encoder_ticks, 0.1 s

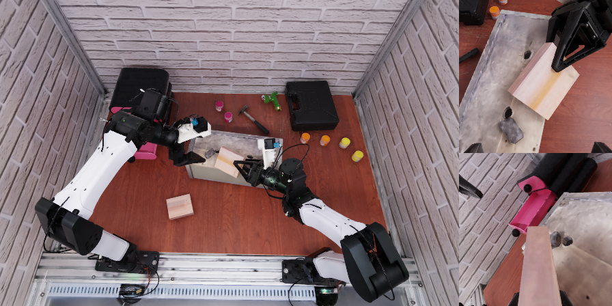R joints 28 76 29 37 -33 39, 291 -45 191, 46 87 -16, 57 -43 -70, 21. L joints -21 88 90 -61 39 51, 299 75 269, 14 -73 -67, -99 -14 -5, 77. Camera -94 -28 961, 48 2 -88, 6 -100 1
2371,2909,2374,2468,1668,2492,21,1810,3048,3071,1349,2490,2628,77

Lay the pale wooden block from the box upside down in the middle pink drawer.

2327,2917,2408,2529,1529,2764,6,1774,3204,3309,1062,2528,2839,87
